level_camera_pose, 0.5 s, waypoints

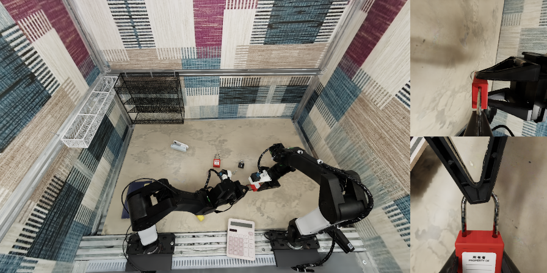R 237 794 340, -55 82 -18, -30 1 95, 39. L 176 773 317, 80 43 42, 41 -90 14, 3. Camera 884, -1 77 63, 100 2 0
R559699335445582482470501595039 L544693329580543542541410514003

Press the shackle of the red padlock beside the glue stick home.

R558698335445581482470500595025 L544692330580542543541409513016
